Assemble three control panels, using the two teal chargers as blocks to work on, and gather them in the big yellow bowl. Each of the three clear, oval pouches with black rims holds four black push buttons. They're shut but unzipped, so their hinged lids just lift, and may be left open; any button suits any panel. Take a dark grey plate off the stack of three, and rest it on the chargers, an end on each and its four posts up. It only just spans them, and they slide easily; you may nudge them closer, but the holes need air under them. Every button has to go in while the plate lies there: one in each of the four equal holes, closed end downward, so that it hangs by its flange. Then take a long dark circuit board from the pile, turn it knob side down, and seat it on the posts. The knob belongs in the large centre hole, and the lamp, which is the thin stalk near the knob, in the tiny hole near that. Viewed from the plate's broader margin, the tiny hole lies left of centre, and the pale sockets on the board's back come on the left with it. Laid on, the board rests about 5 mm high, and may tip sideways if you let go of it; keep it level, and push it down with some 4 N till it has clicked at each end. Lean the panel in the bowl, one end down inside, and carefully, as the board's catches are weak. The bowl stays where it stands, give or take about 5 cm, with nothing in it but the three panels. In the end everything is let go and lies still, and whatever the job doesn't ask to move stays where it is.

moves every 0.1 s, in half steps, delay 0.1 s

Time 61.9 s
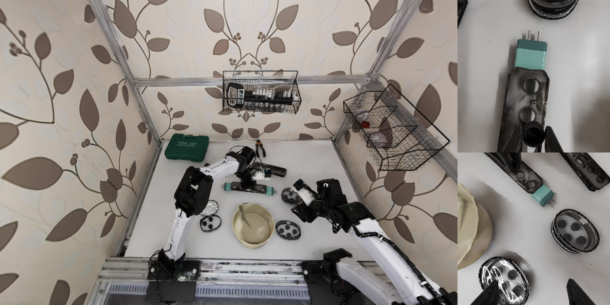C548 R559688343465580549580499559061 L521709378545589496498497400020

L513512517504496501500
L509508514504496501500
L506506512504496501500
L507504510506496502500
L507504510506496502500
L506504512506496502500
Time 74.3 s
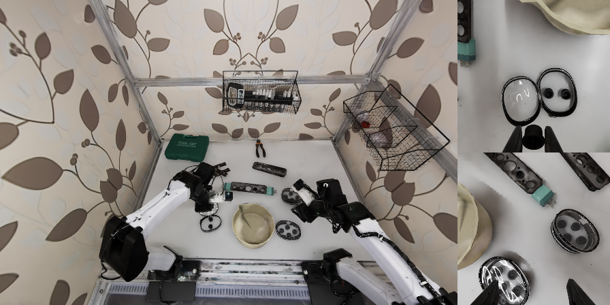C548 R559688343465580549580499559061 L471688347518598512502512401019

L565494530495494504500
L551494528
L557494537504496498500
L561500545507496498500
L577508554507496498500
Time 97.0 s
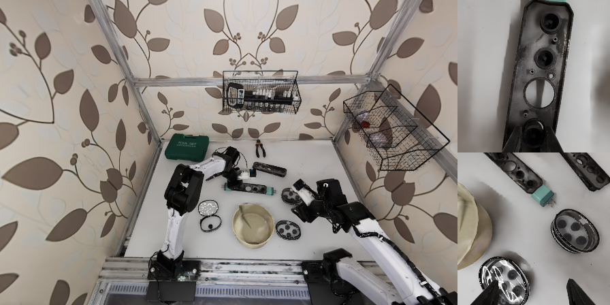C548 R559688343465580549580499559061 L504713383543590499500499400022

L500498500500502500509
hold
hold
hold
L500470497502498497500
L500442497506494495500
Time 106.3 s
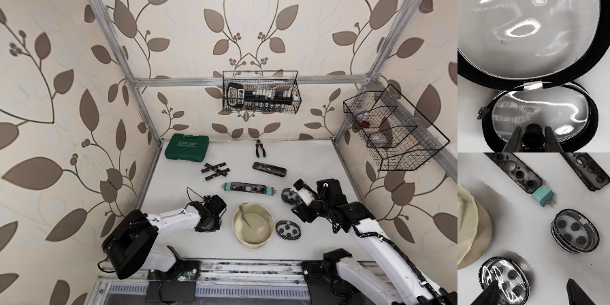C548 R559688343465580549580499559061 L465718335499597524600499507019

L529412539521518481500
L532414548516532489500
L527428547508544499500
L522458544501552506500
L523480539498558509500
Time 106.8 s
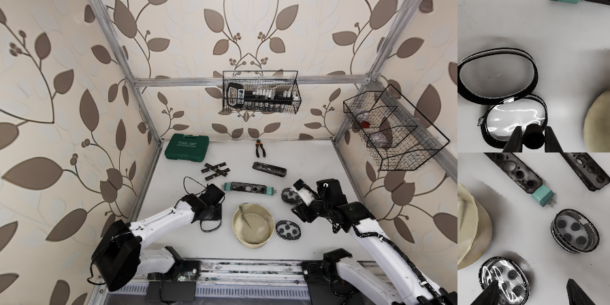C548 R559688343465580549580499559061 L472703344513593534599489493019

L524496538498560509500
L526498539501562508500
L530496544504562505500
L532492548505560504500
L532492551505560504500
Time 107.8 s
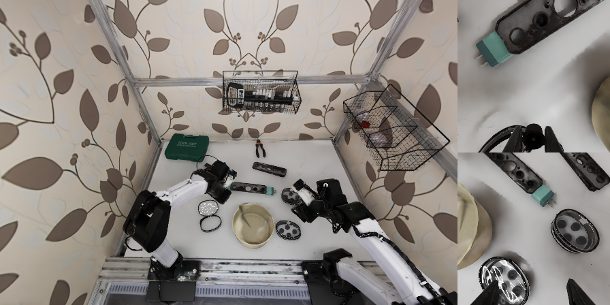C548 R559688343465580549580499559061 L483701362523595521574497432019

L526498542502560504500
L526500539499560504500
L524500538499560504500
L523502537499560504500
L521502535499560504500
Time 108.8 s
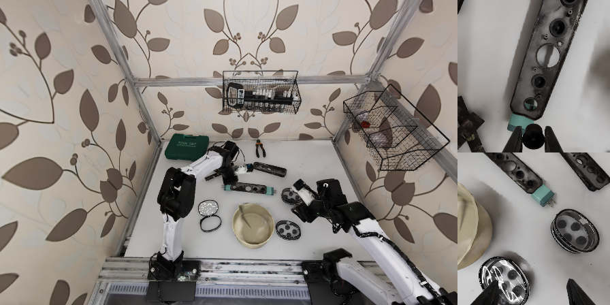C548 R559688343465580549580499559061 L495702383525596507515503401019

L500528500496520499500
L500528500497514498500
L500528503497512498500
L502528504497510498500
L501528506498508496500
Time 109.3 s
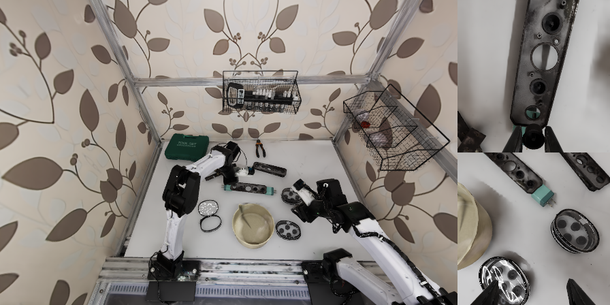C548 R559688343465580549580499559061 L496707383524597502503502400019

L502526507498506496500
L504524508499506494500
L501522506496504495500
L500518503496504495500
L499512502496502495500
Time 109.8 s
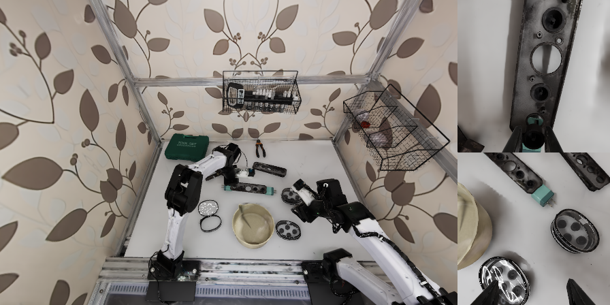C548 R559688343465580549580499559061 L496709384523597502501502400019

L500508503
L500508503
L502508501
L500508500
L500506500
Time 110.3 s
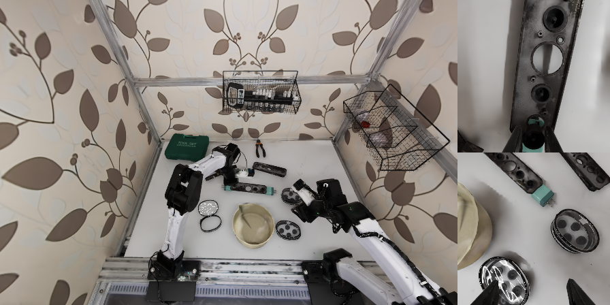C548 R559688343465580549580499559061 L496710384525597501501501400019

L500504497
L500506497
L498504496
L498504496
L498502496
L498502496
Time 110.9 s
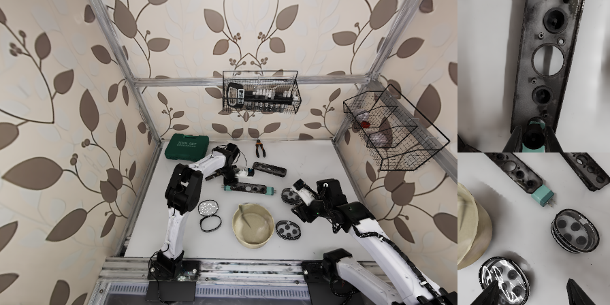C548 R559688343465580549580499559061 L497711384526597501500501400019

hold
hold
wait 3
L498504499
L497508498499500502500
L498508499
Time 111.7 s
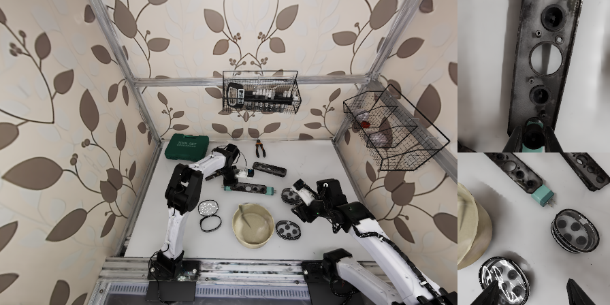C548 R559688343465580549580499559061 L496712384526597500500500400019

L500504500
L499506502
L499506502499500502500
L500506500
L499506502
L499504502
hold
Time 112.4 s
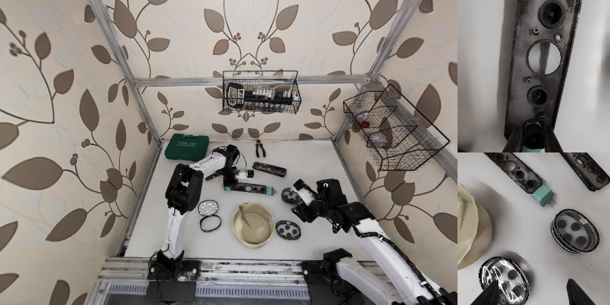C548 R559688343465580549580499559061 L496712383525597499500499400019

hold
hold
hold
L500498503500500500514
L500498503500500500508
L500498503
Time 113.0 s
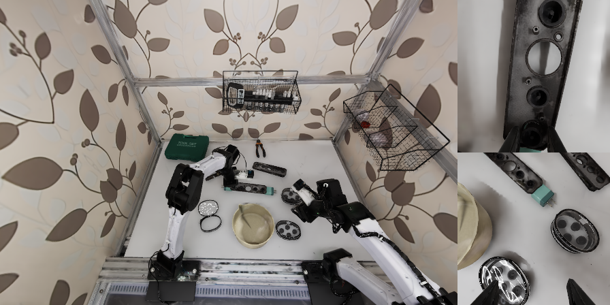C548 R559688343465580549580499559061 L496713384525597499500499400030

L500496503
L500496503
L500496503
hold
L498474499503496500500
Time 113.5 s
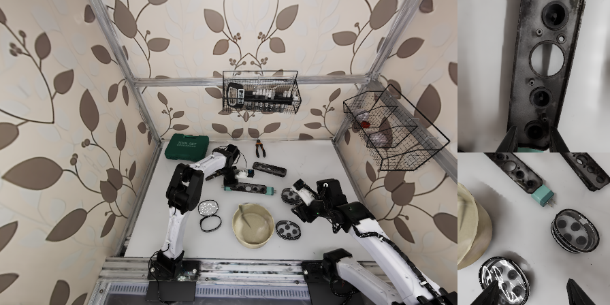C548 R559688343465580549580499559061 L496712384525597499500499400028

L497448500507492498500
L492430507508476496500
L491410516509462494500
L491400523510450493500
L488404526509442494500
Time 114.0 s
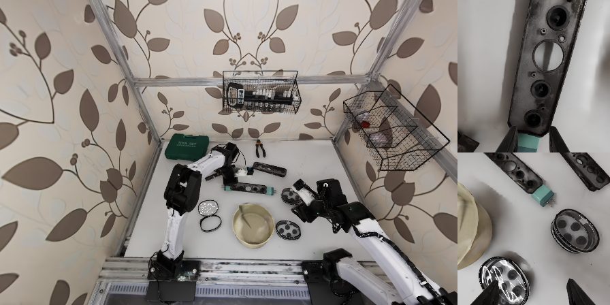C548 R559688343465580549580499559061 L495706385526597503512499401028

L487426525508440496500
L485444521506438495500
L483458520506438495500
L483462523506436495500
L482468524509436494500
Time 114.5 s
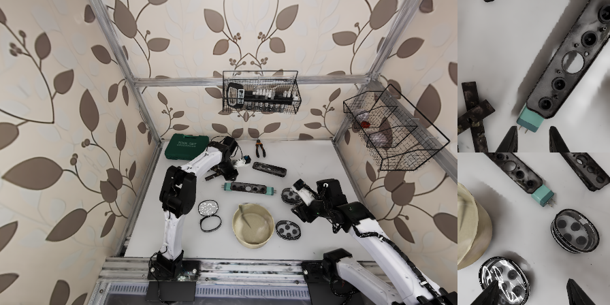C548 R559688343465580549580499559061 L493699388524596511542500409028

L482476524509436494500
L483480523509436494500
L487482525510436493500
L487482525510436493500
L487484525512436494500
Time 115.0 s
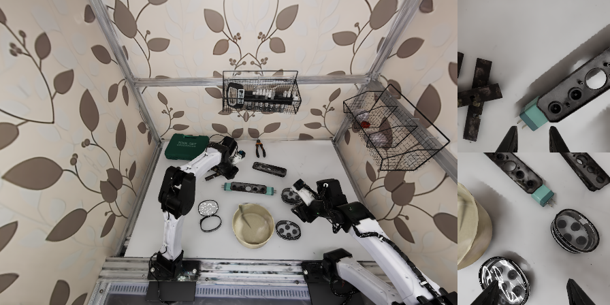C548 R559688343465580549580499559061 L490700391519596519571500430028

L487484528512438494500
L487488525512438494500
L487490525512438494500
L485496524511436496500
L485500524508436496500
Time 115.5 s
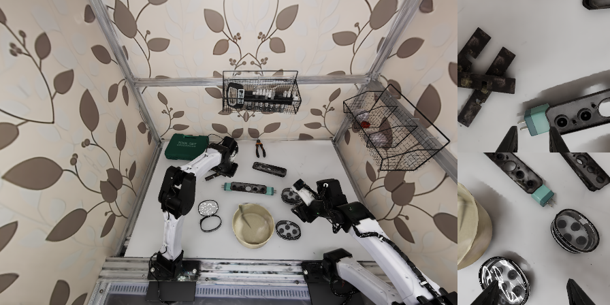C548 R559688343465580549580499559061 L488700395513596527591499459028

L485504524508436496500
L487508525507436498500
L488510526508436499500
L485508527508436499500
L483508523508438499500
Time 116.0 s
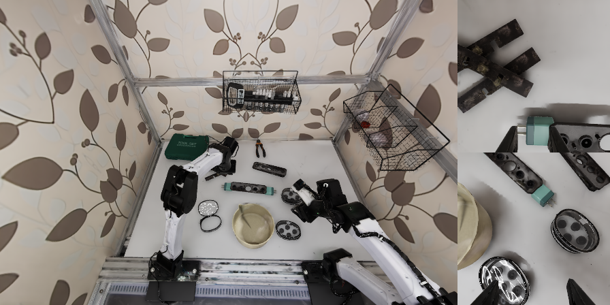C548 R559688343465580549580499559061 L485702398504595531600498495028

L482508521507438498500
L480508520506436499500
L480508520506436499500
L479510519504436501500
L477510515504436501500
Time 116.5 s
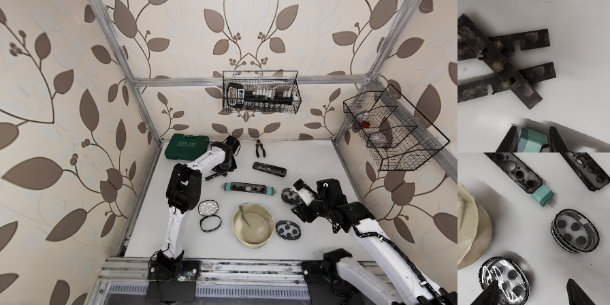C548 R559688343465580549580499559061 L483704402495595531595495529028

L475512514503436502500
L472512511503436502500
L469512512502436504500
L471508506504452505500
L471506506502454507500
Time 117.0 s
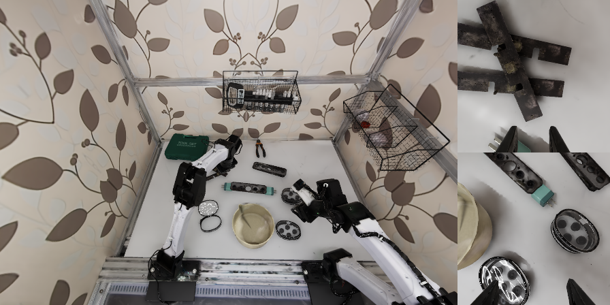C548 R559688343465580549580499559061 L482707405487595528580493560028

L473506503502456507500
L477506508502458507500
L475510507501460506500
L474510505501460506500
L475508504502466507500
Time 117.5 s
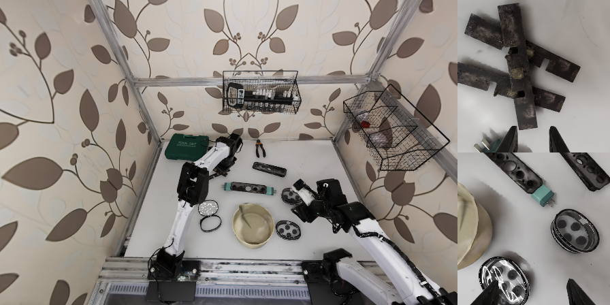C548 R559688343465580549580499559061 L481708408482595525562491578028

L477506498501476508500
L479502495501486508500
L484500495501492508500
L484500498501494508500
L484500498501494508500
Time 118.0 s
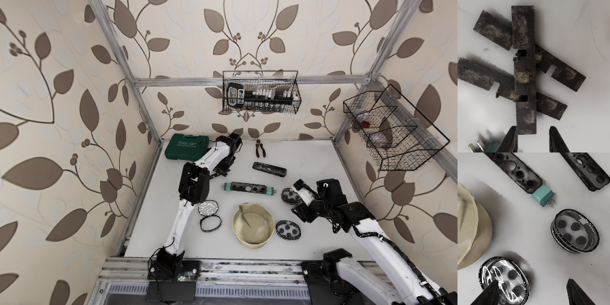C548 R559688343465580549580499559061 L479709408480595524556491583028

L487500498501496508500
L491502498501498506500
L496502499
L498504499
L500504497
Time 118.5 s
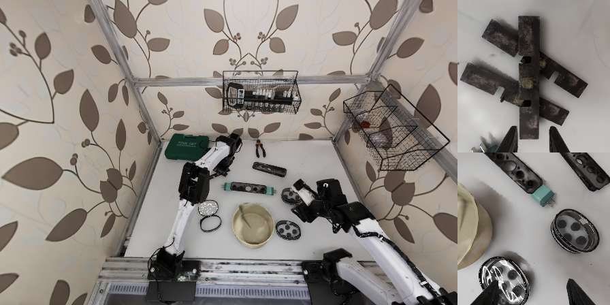C548 R559688343465580549580499559061 L478708408476594524554492584028

L500504497
L500504497
L500504497
hold
hold
hold
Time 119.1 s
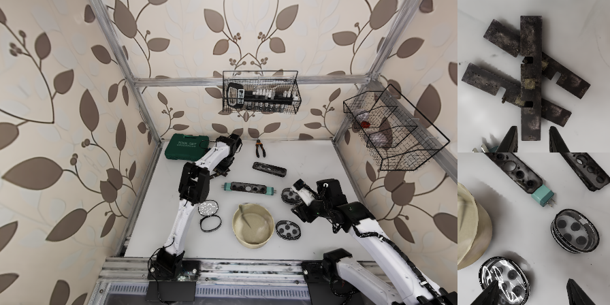C548 R559688343465580549580499559061 L477709408475594524554493584028

hold
hold
L502512501501500498510
L502524501503500500510
L500522503503500500505
L502516507
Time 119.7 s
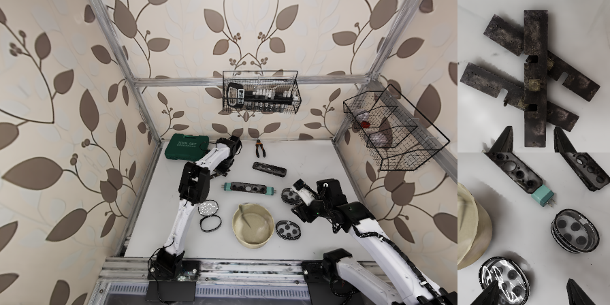C548 R559688343465580549580499559061 L477713406474594521554496584037

L506508512506502499500
L506510509
L504508508503500500500
L502514507
L500520503499500502500
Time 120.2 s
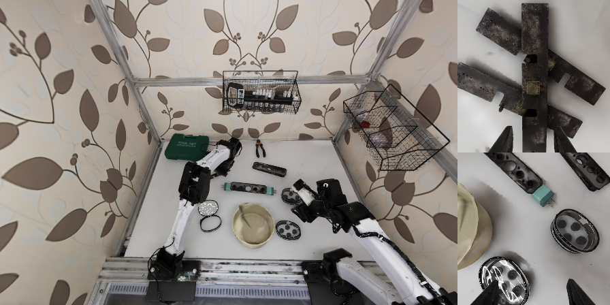C548 R559688343465580549580499559061 L477715407475594523554494584037

L500524503
L500518500
L500512503
L500506503
L500504503
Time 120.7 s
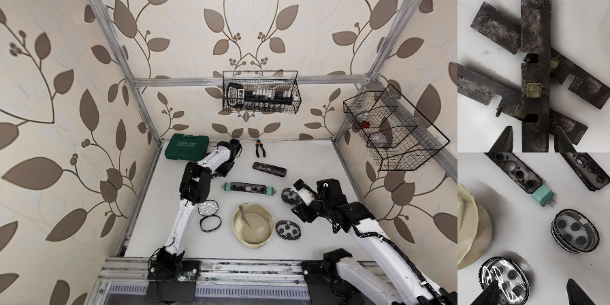C548 R559688343465580549580499559061 L477717407475594522554495584037

L500504503
L500504503
L500504503
L500504500
hold
hold
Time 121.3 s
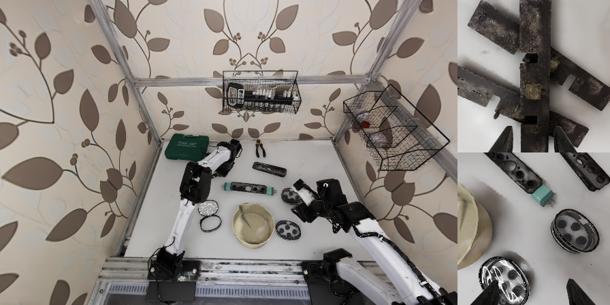C548 R559688343465580549580499559061 L477718407475594522554495584037

hold
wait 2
R500500500500500500495 L500498500500502500495
R500500500500500500495 L500498500500502500495
R500500500500500500492 L500498500500500500490
R500500500500500500494 L500498500500500500490
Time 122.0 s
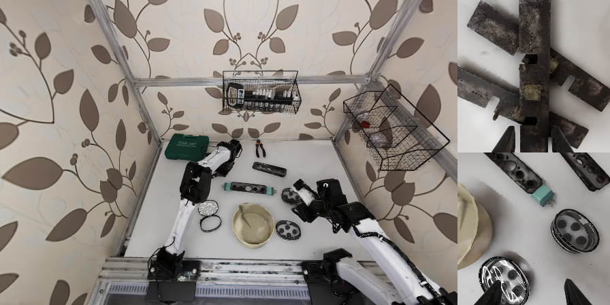C548 R559688343465580549580499559054 L477718407474594522554495584029

L502498501500500500490
L502498501500500500490
L500498500500500500495
L502498501500500500495
R494498505510494500500 L503468502502502497495
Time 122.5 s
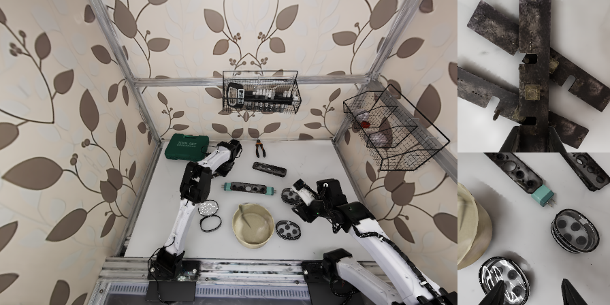C548 R559688343465580549580499559051 L477718407474594522554495584024

R486494512517486500500 L506438502506502495505
R489494512517488500500 L505438504506502495500
R483494517522482501500 L514414498513510482500
R477492521529476501500 L524390495519516471500
R477492521528476503500 L528388493518518469500
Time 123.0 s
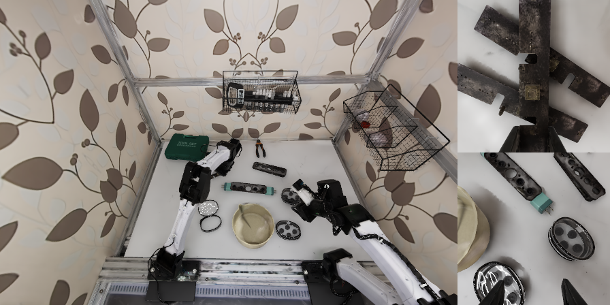C548 R558687345463576554578493563051 L477715406476594522556495583024

R472488524533472502500 L536396499522522459500
R469484529540466502500 L539422494520526455500
R465482531546462502500 L540446482517530453500
R463480533550460502500 L546448484520532450500
R461474536552460504500 L553442492526534445500
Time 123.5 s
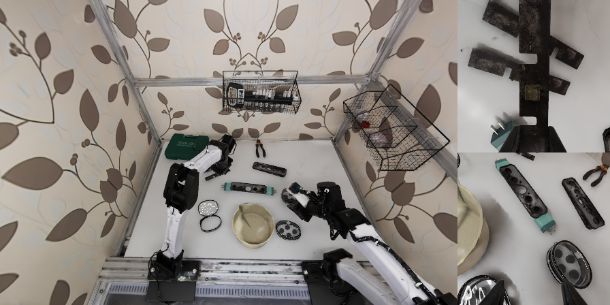C548 R553687349453565560566481573051 L479703400497596529563479575024

R461472536554458505500 L556436494527536443500
R461470536555458503500 L558434496530536443500
R461472533555458503500 L560432497530538443500
R460472530555458503500 L560432492530538443500
R461470529555458503500 L559428491530538443500
